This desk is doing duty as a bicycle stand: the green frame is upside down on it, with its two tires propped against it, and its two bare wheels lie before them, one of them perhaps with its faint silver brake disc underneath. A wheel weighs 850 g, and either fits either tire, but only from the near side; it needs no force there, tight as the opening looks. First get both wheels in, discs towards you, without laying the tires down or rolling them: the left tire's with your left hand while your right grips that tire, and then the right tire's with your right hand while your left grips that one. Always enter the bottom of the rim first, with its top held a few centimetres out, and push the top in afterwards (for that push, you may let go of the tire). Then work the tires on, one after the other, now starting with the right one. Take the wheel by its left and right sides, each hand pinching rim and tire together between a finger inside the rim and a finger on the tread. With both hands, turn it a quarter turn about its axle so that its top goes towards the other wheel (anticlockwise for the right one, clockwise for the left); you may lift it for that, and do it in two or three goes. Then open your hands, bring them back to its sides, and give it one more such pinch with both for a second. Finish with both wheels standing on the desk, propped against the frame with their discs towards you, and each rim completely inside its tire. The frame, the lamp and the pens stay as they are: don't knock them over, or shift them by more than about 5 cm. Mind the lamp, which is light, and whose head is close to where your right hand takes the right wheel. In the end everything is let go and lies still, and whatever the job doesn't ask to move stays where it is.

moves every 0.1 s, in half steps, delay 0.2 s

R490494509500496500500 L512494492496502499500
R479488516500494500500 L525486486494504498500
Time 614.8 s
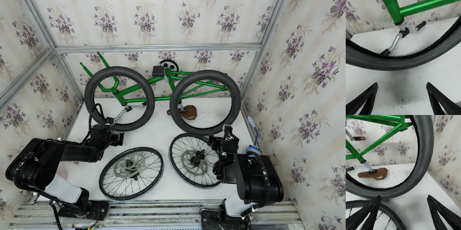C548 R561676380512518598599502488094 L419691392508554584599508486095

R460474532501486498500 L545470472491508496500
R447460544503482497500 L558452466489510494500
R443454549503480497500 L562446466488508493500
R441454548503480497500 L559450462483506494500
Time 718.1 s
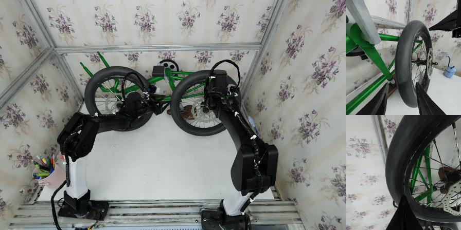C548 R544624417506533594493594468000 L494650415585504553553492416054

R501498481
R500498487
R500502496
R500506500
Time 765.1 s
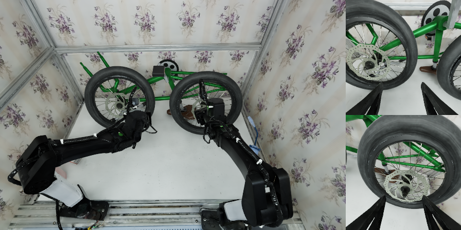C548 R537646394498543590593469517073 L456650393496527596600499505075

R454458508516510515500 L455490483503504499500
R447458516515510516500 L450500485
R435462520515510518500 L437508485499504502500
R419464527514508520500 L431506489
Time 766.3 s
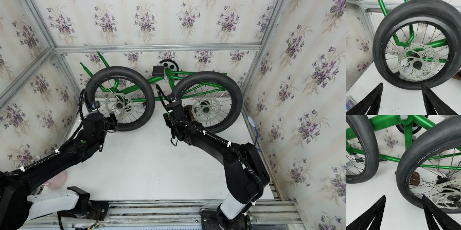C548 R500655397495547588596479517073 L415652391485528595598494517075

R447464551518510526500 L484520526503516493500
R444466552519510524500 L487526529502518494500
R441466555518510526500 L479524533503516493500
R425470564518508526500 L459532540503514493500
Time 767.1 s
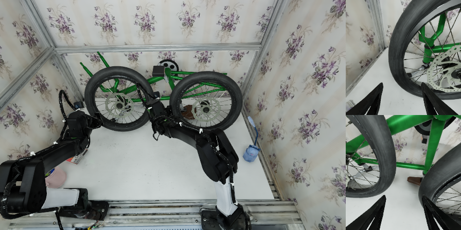C548 R482661407493547588598489514073 L396662399486534593597485520075

R456474539514508520500 L485508529506512496500
R464480533511506517500 L494496528509514499500
R469480531511506515500 L501486526511514500500
R476476529511506515500 L503480527513512500500
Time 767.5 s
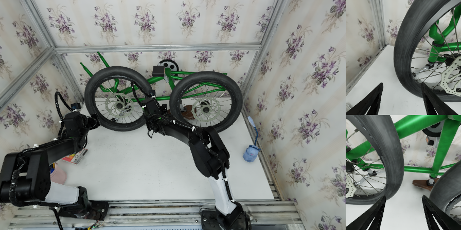C548 R474661412492545589599494512073 L389669402487537592596482521075

R477474528512506513500 L505478527513512500500
R478474526512506513500 L504480525510512502500
R475474527512506513500 L502482524510510502500
R478476526512506513500 L502484524510510502500
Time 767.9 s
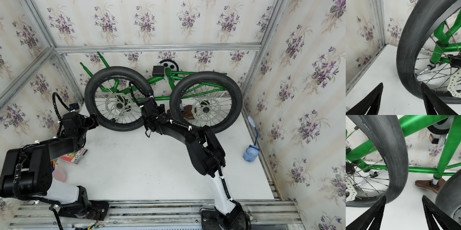C548 R472662413492545589599495511073 L387669403488537592596481521075

R480476525510506512500 L505484521510510502500
R486474520510504512500 L510482519510510502500
R490472520510504512500 L513476518509510504500
R491470518513504511500 L515476518509510504500
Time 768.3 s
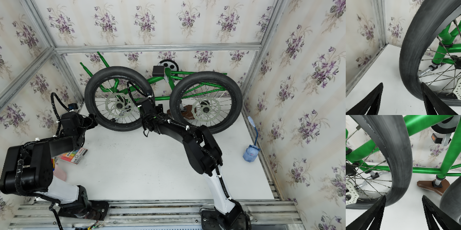C548 R470663414492545589599496511073 L385670404488537592596480521075

R491470518513504511500 L515478516509510504500
R490470520513504511500 L515482516507510503500
R491472518511504511500 L512484513507508503500
R493476514509504510500 L512488509506506502500
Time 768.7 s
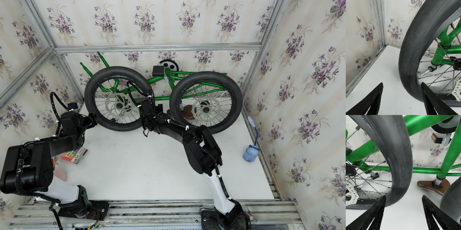C548 R470662415492544589599497510073 L386669405489535593596480519075

R497486507506502507500 L507492505504504501500
R499494504 L504496501
R499500502
hold
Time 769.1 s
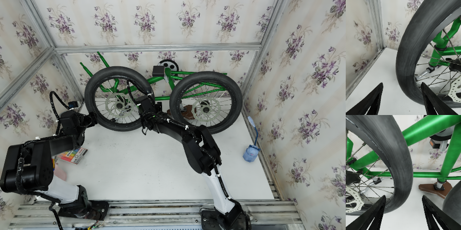C548 R469659417491540591600501509073 L387667406491533594597481516075

R502504501
R502504501
R503504499
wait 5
R500508511 L500506513
R500514522 L500510523
R496520535 L499514536497500501500
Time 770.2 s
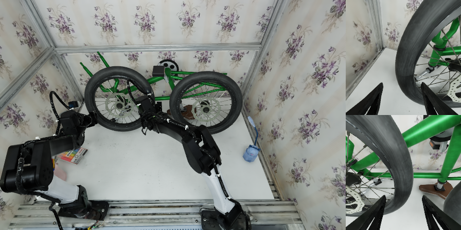C548 R469659417491540591600501509073 L386667407491533594597481516075

R497520542497498501500 L501514537
R500512539 L501508530
R504502525 L500502517
R502496511 L500498506
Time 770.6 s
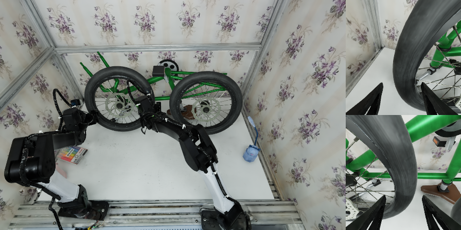C548 R468663422492540591600502508073 L387670412492535593597481515075

R499496504 L499496502
R499496502
R499496502
R499496502
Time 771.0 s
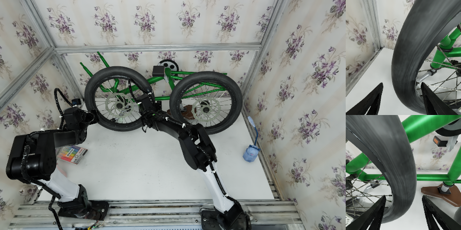C548 R468663423491540591600502508073 L387670412492535593597481515075

R499498508 L498500506
R500500513 L498502510
R502506518 L498506516
R502514518 L497508518
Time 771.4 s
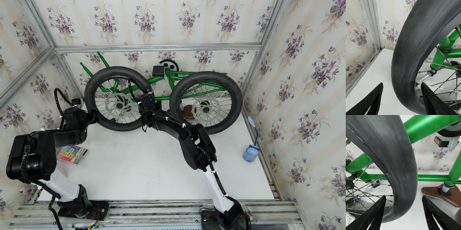C548 R468662423490540591600503510074 L387670413492534594597481516075

R502518518 L497508518
R502516518 L498508516
R501512515 L499506515
R501510515 L499506515
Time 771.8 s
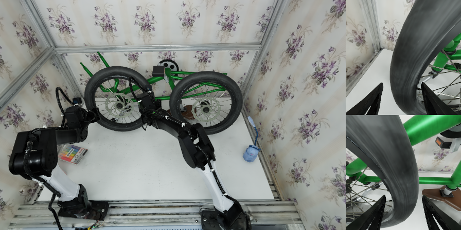C548 R467663426490540591600503509073 L386671416491534594597481516075

R502508511 L498506510
R502508507 L500504506
R503508503 L499504502
R502506501
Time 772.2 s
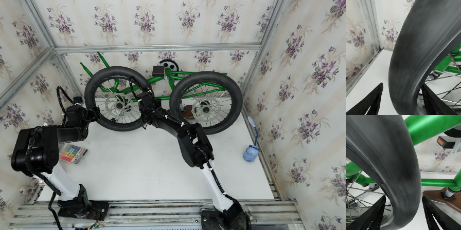C548 R467664428490540591600503510074 L386671418491534594597481516075

R503506503
R502506501
R502506501
R502504501
R502504501
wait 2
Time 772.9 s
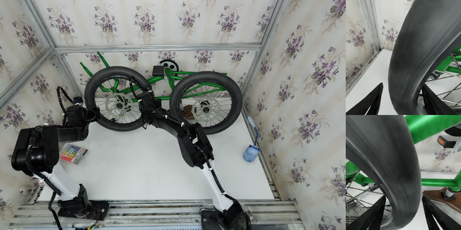C548 R468665428490541591600502510074 L386672418491534594597481516075

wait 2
R500502500500500500460 L500500500500500500460
R500502500500500500460 L500500500500500500460
R500502500500500500460 L500500500500500500460
R498502499500500500460 L498500499500498500460
R498502499500500500460 L498500499500498500460
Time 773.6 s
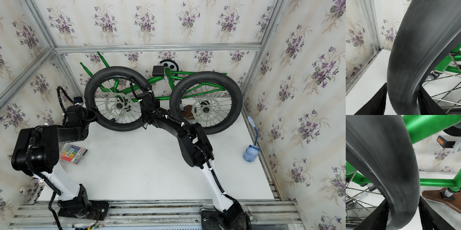C548 R468665428491541591600502509055 L386672418492534594597481515057

R496490492 L498488493
R496476488 L500476489
R496466482 L500468483
R498456476 L502458477
R503456480 L501458479
R505456481 L501458485
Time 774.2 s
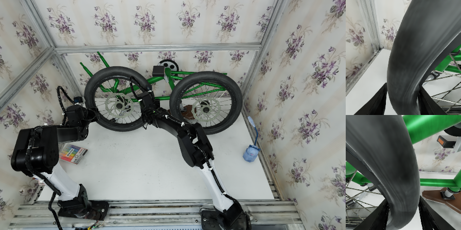C548 R468665428490541591599501510055 L386672416491537593597482517057

R506454483 L503458493508502501490
R506454483 L504458495510502502490
R506454483 L504458495511502500490
R508454484 L504458495511502500490
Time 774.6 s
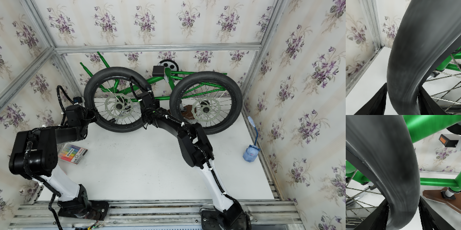C548 R467665428490542590599501511055 L386672416491538592597482517057

R507454486 L503458497511502500490
R505454491506504502490 L503456503515502501490
R504456495510504508490 L498446510517502506490
R503458499512506513490 L496434516519504511490
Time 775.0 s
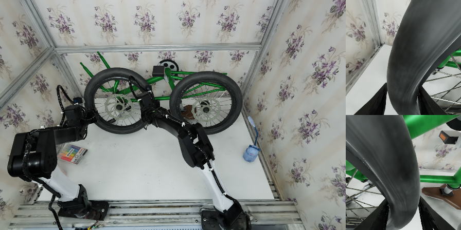C548 R468666425491546588599501510055 L387673414492542590597482518057

R499472497512508524490 L493412523519508522490
R494484498515512535490 L491392531520510533490
R488500498514514548490 L490376539521514546490
R481510499516516555490 L488366543523516553490
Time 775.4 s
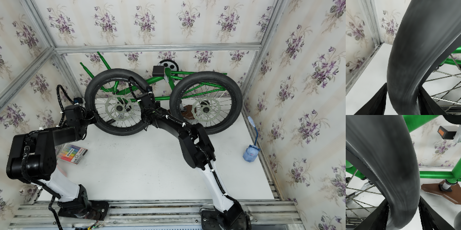C548 R469667423492548587600504507055 L387671413492544589598486515057

R473516498516516559490 L493360542523518558490
R468518499515516561490 L497358542522518560490
R463516501517518562490 L502356539522518560490
R460514504517518562490 L506352541524518560490
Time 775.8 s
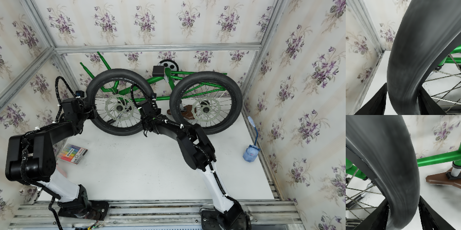C548 R468676419490547588597524498055 L386662416491544590600506507057

R455510511519518563490 L511350540527518559490
R454508515520516561490 L516358538526518557490
R460504517521516553490 L518374532525516548490
R465498519521514546490 L519386529522514543490
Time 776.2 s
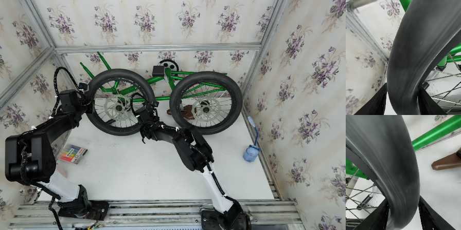C548 R463683415487546588589544490055 L387652420490541590596528498057

R471492521521514540490 L520396527523514536490
R477486521523514536490 L521402525522512532490
R483480523522514534490 L523406524521512529490
R485480524520512531490 L523408524522512527490
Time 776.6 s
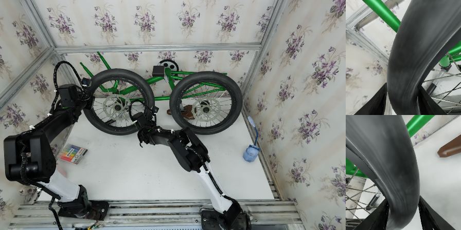C548 R458687414485545588581556486055 L387647422488540591591541494057

R490474526522512527490 L522416521521512523490
R490476526522512526490 L522418521520512520490
R488478527522512526490 L522420521519510522490
R489474528521512523490 L520422520520510520490
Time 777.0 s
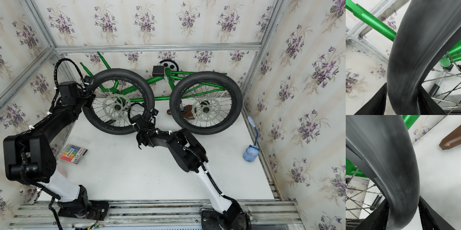C548 R457689413484544588577561484055 L389644422488538592588547492057

R495472530522510521490 L518428520520510516490
R497468531522510517490 L516432519519508511490
R499466532522508515490 L515432518519508511490
R499466532522508515490 L516432519520508510490
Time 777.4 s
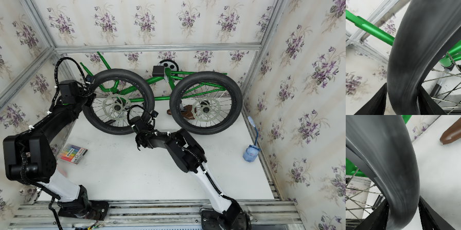C548 R455690412483543589574564482055 L389642423488538592586550491057

R499464532522508515490 L515434518520508510490
R496466528521506512490 L513440518518506509490
R497470525518504509490 L506452513515504506490
R497476518512502507490 L501468509512502502490
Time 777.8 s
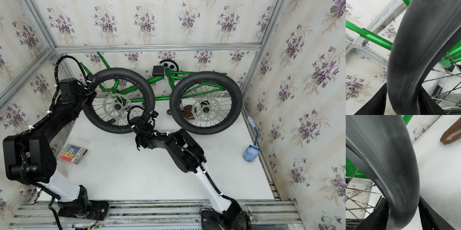C548 R455689413485539591572568483055 L391638424489535593584554490057

R500482513509500504490 L498480506509500499490
R496486509506498502490 L494488504507500498490
R497488507 L495492502
R497492503 L495494502
